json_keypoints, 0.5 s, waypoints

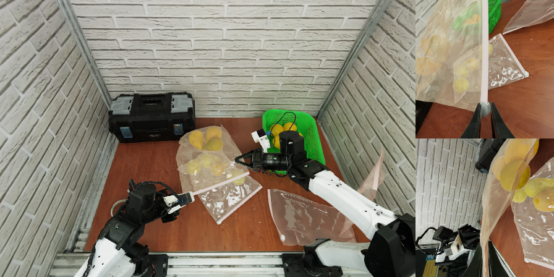R 286 -49 254, 26 91 -33, 25 -40 -88, 7. L 183 148 169, 54 -66 -52, -83 -34 -43, 12. Camera -127 67 883, 63 -1 -78, -1 -100 0
{"right": {"points": [254.0, -157.8, 293.9, 282.2, -43.8, 265.9, 288.9, -54.6, 241.8]}, "left": {"points": [118.5, 227.1, 231.1, 170.0, 142.2, 161.9, 196.8, 153.2, 175.9]}}

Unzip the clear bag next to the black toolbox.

{"right": {"points": [253.1, -158.3, 293.4, 282.5, -45.7, 262.1, 287.5, -54.1, 243.7]}, "left": {"points": [116.1, 233.3, 222.7, 173.0, 152.2, 154.2, 189.7, 159.1, 162.8]}}
